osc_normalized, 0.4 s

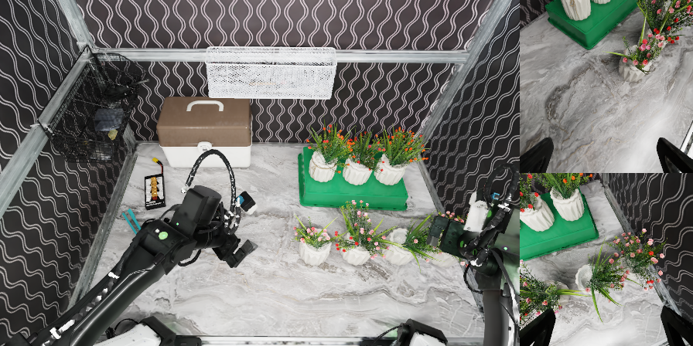R 200 -386 279, 65 -26 -71, -37 -93 0, 99. L 228 106 227, 43 -56 -71, -80 -60 -1, 99. Camera -129 61 894, 63 0 -77, 1 -100 1

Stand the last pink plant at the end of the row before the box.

[0.000, 0.000, 0.000, 0.000, 0.000, 0.000, -1.00, 0.015, 0.009, 0.023, -0.012, -0.015, 0.010, -1.00]
